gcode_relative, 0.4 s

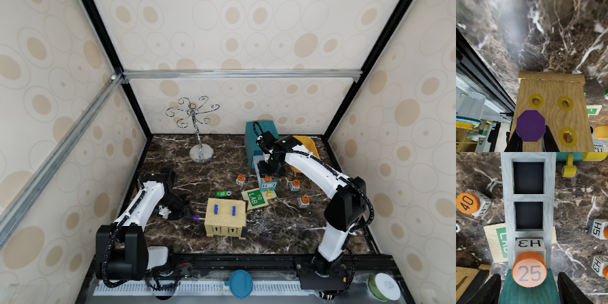R 330 -113 173, 19 1 -98, 9 -100 0, 56. L 161 217 119, -13 -51 -85, 99 -9 -10, 17. Camera -137 68 883, 65 0 -76, 0 -100 1

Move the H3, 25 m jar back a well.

T1 G91 G1 X2.2 Y0.5 Z-9.0 A0.0 B0.0 C0.0 S55.5
T2 G91 G1 X0.0 Y0.0 Z0.0 A0.0 B0.0 C0.0 S0.0
